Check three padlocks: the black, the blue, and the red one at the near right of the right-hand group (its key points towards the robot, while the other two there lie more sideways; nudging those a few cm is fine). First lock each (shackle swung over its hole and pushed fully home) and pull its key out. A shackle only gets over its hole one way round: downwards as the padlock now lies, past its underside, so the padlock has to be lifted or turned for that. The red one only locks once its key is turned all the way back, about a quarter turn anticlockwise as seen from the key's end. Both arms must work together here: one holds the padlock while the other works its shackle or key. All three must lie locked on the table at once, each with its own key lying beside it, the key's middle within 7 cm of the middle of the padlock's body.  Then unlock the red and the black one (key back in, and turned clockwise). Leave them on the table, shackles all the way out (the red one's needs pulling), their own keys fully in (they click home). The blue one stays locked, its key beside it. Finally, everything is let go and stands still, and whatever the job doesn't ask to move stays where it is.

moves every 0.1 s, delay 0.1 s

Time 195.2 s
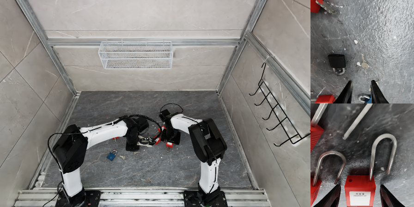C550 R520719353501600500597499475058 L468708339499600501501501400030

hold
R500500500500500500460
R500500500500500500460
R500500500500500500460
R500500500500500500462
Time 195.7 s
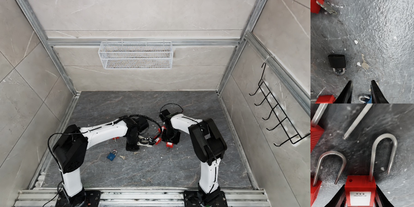C550 R520719353501600500597499475038 L468708339499600501501501400030

R500500500500500500462
R500500500500500500462
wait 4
R500492500
R500484500
R499469501502498500490 L499498500500498499494
R497454502503497500490 L498495501499497498494
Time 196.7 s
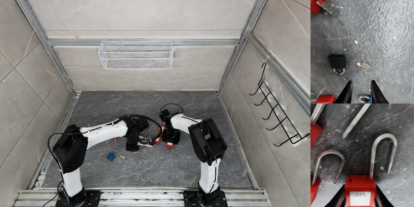C550 R521718352502600498597498475038 L468708339499600501502501400028

R496450505505496500490 L498494501499496498495
R493454506509490498490 L495485502497492495500
R493464504512484495490 L493477503496487492500
R493473503513479493490 L490467505494482488500
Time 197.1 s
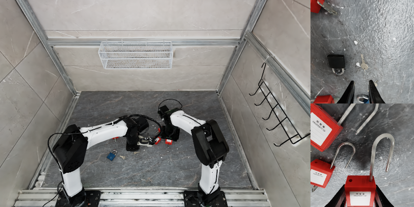C550 R517709352502600502598498483038 L467708338500600498507498400023

R492476507515477492490 L491457507495479486500
R494477510517477492490 L493450506495477484500
R494478511518477491490 L494449505495477483500
R493478512519477492490 L492452503493477484500
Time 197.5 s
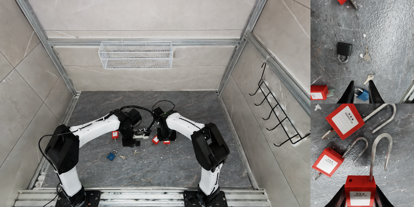C550 R514706351508599512599491506038 L464698342513599495528491404023

R491477514520477492490 L491453502493477484500
R491477515520477493490 L492453502493477484500
R490476516521476493490 L492452501493477483500
R490475517521476493490 L493451501493478483500
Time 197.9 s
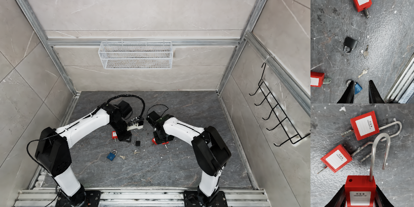C550 R510705351510596526594482528038 L460688344526596493548480415023

R489474517521477493490 L493451502493478483500
R487473518522477494490 L493452502493478483500
R487473518522477494490 L494453501493477483500
R486472518522477494490 L499463500494479484500
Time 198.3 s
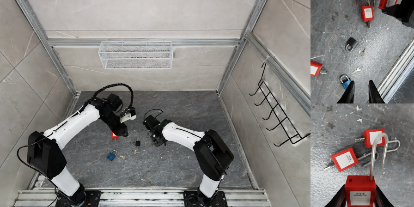C550 R507703352509591540583471548038 L457678346540592494564467430023

R485471519522477494490 L505472500495481485500
R484469519523477495490 L511486499497487488500
R484469519523477495490 L513498500499492491500
R483468518523477496490 L510499500501496493500
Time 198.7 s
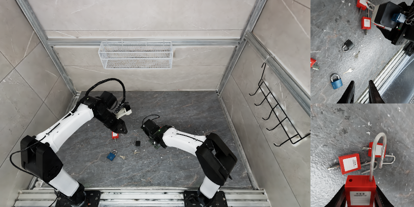C550 R503702352504585552566459563038 L458675346548588495571458443023

R482467519523477496490 L507494502503498494500
R481466519523477497490 L506489502504500494500
R480464519523478497490 L505489500504501495500
R479463518524478498490 L504489499503501496500
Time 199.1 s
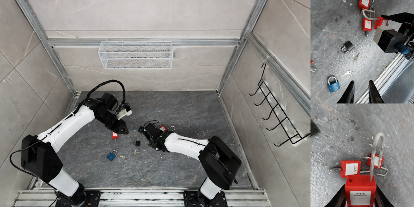C550 R500701354495579561545447572038 L459676347549587496572457445023

R478463518524477498490 L504490498503501496500
R479462517524477498490 L503491498503501496500
R478461517524477499490 L502492499503501497500
R476460516523476500490 L501496499
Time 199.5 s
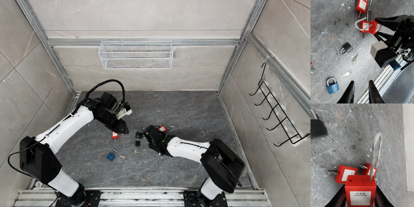C550 R496699355486571569523435572038 L459674346552585498570456444023

R474459515523476501490
R473459514522475501490
R473458513522475501490
R474458513522475501490
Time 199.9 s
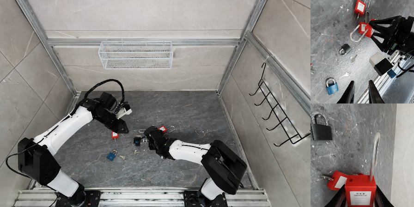C550 R491698355472565571499426568038 L460674346552585498570456443023

R475457513523475502490
R476457513523475502490
R475456512523475502490
R475455511523475502490
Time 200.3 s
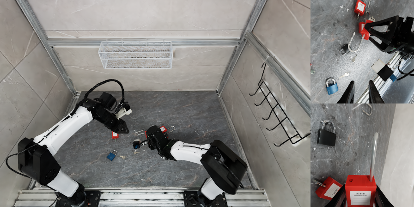C550 R486696356459560569479420556038 L460674346552585498570456443023

R475456511523474502490
R477459510522475502490
R479462509520477502490
R481465507518481502490
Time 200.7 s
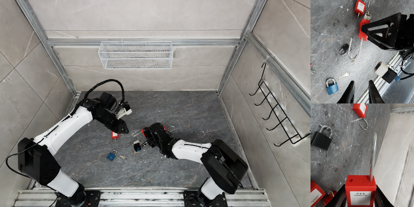C550 R482692357445553564464415539038 L460674346552585498570456443023

R481467507517482502490
R481467508517483503490
R483467510516485504490
R483464511516487505490
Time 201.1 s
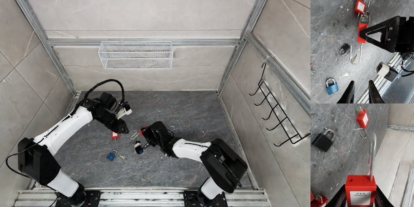C550 R480692356437553558454415527038 L460674346552585498570456443023

R483462512515489506490
R485461513514492507490
R487462513512495508490
R489464513511498508490
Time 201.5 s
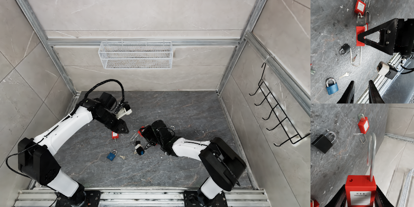C550 R478691356433552554451415520038 L460674346552585498570456443023

R490465513510499508490
R490465513510499508490
R492468512509499508490
R495476508507500506490
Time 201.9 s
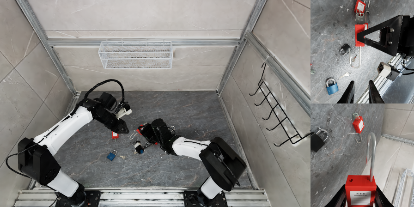C550 R476686358431546556454413514038 L460674346552585498570456443023

R498486504504500504490
R499492501502500502490
R499494500
R500496500
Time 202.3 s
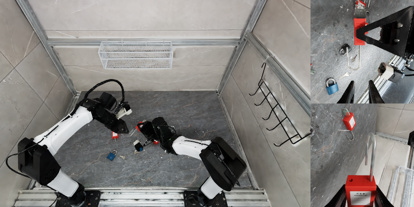C550 R475684359430542557456411512038 L460674346552585498570456443023

R500496500
R500497500
R500497500
R501497500
R501498499
R501499500
hold
